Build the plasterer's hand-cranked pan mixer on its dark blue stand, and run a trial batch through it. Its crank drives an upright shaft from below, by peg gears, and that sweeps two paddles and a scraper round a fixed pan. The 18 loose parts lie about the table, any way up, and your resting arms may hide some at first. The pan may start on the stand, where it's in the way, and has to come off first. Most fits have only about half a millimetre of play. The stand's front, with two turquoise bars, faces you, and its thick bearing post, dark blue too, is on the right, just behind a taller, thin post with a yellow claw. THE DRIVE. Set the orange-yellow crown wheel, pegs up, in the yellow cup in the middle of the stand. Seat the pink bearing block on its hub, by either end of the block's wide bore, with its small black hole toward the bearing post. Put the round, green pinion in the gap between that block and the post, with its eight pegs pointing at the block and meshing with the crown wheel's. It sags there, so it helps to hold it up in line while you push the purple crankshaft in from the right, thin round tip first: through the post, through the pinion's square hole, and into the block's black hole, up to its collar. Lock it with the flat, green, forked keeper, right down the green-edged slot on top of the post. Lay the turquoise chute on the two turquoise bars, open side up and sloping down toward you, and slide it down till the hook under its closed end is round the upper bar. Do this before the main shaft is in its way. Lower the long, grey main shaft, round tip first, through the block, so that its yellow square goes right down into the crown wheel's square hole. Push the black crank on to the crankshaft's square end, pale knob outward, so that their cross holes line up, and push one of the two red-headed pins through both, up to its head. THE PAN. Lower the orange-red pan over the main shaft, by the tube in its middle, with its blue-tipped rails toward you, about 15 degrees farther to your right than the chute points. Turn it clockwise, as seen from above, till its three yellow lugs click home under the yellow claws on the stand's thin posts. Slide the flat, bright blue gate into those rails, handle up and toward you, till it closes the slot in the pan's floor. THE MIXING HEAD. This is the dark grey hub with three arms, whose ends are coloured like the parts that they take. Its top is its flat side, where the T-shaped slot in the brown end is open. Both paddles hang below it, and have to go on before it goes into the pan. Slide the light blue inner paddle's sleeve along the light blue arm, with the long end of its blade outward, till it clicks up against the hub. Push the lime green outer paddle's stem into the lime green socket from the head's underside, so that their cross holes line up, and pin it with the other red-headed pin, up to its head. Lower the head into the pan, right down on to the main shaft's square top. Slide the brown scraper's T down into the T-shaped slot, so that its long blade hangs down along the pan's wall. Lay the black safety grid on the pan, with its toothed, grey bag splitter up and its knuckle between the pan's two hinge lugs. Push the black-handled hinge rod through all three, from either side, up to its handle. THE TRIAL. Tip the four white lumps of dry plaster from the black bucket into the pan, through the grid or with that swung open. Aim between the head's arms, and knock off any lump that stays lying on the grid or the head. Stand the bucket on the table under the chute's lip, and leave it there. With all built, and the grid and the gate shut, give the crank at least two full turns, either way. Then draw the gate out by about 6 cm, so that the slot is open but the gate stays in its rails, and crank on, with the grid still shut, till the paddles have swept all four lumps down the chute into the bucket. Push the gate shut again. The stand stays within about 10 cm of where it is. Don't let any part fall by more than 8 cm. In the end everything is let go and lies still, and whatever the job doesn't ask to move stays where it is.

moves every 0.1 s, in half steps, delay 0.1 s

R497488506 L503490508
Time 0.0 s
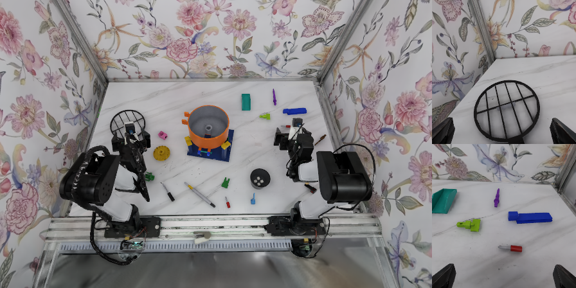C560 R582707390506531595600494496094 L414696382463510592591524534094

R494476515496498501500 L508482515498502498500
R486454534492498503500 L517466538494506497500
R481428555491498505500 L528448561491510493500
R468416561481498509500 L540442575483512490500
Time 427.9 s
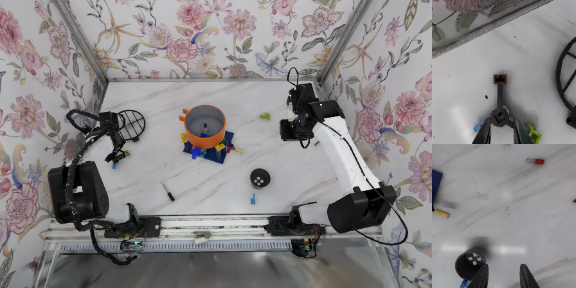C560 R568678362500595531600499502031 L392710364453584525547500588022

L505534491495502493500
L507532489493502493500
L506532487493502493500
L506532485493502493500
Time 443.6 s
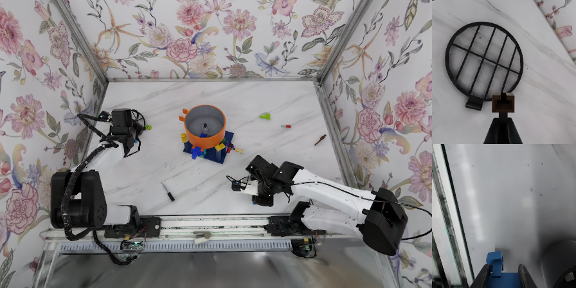C560 R541717318478597503514500599027 L417699388480566572562451561007

R498490502 L642380534567538455494
R489480508499508506490 L644374517564542453494
R480468515497516510490 L644370505562544453494
R453456526491532523490 L640364488560546452494
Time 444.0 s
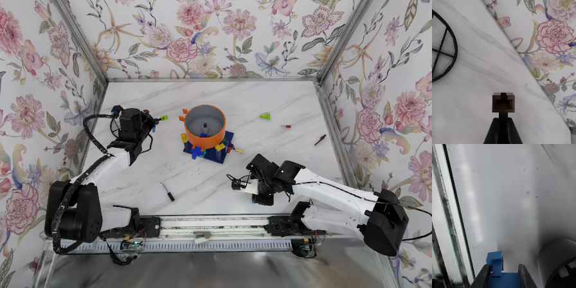C560 R540714319476597504515500599027 L438686393505545589560427534007

R433452531484546534490 L638360474558548452494
R416454539474560546490 L631358454556550450494
R401450547469568557490 L625356441554552451494
R395442558464572563490 L617356424552554451494
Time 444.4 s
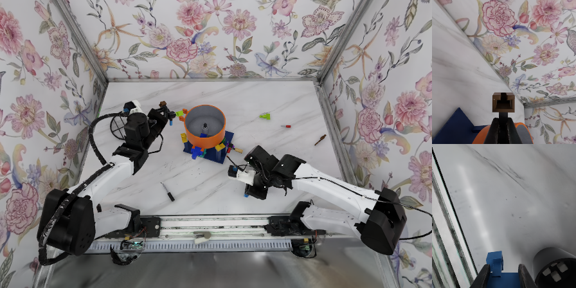C560 R532708323464593505536509593027 L458670389531520593547412504007

R389434563461572568490 L611356411552556451494
R390424569457568570490 L596364403548556453494
R392416571453564573490 L583372396545554456494
R399408572449560575490 L564388403539548463494
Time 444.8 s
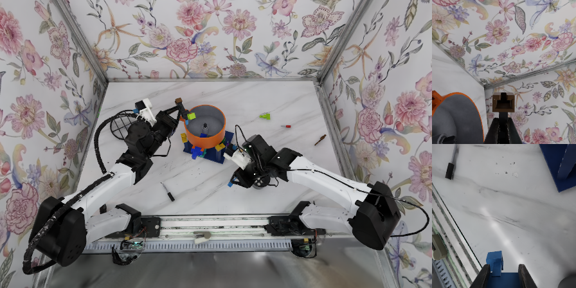C560 R518701332443582506561537570027 L474655378554494584526406477007

R403400571448556578490 L552398406536544467494
R411390572444548578490 L536418423531536472494
R417382572442542580490 L526434434525530478494
R427372570438532579490 L516452452518522484494
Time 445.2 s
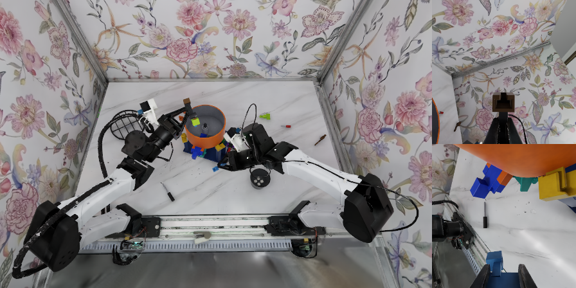C560 R506691342423563508562571534027 L482644368565477573508407463007

R436366565438526579490 L511460462515518488494
R449362555441516572490 L508468469513514490494
R462364545446508566490 L507472473513512492494
R472372530462500551490 L507474473511512494494
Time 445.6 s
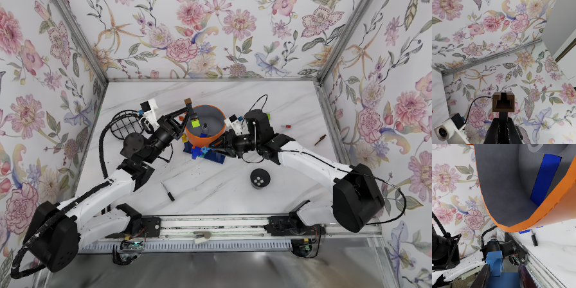C560 R498677352408539508539592496027 L483641366566473570504408460007

R480384519475496540490 L507476475511512494494
R485406506488494528490 L505480477509510495494
R488426504496494519490 L504486483508506497494
R492452503502496512490 L501494492
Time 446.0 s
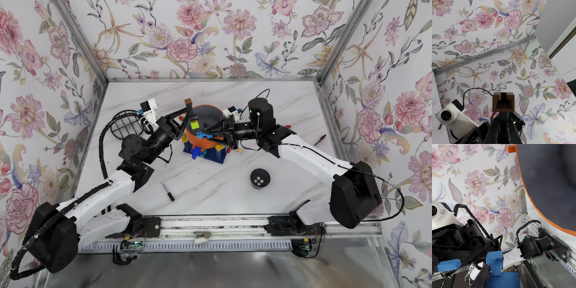C560 R495662355403524504523595479027 L484639364568468566500410457007

R497468504505496509490
R498482502505496507490
R498486502507496505490 L499504504
R498486502507496505490 L499504504
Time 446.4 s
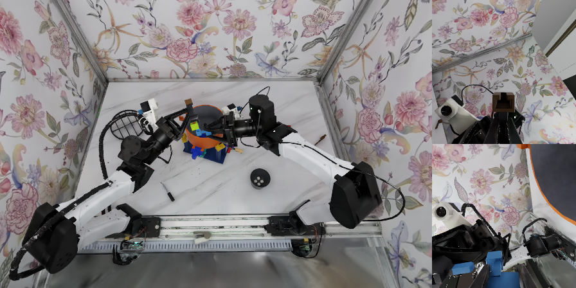C560 R495659355403522504521595478027 L484638363569467564498411455007

R498486502507496505490 L499504504
R499486504507498505490 L499504504
R499488504507498505490 L499502504
R499490504506500503490 L498504502
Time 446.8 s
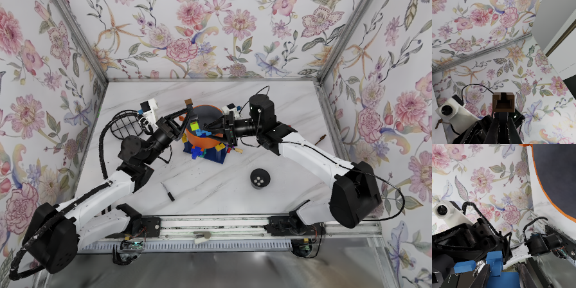C560 R495658355402522503520596479027 L484638363569467564498411455007

R499492504506500503490 L500504502
R498494502
hold
hold
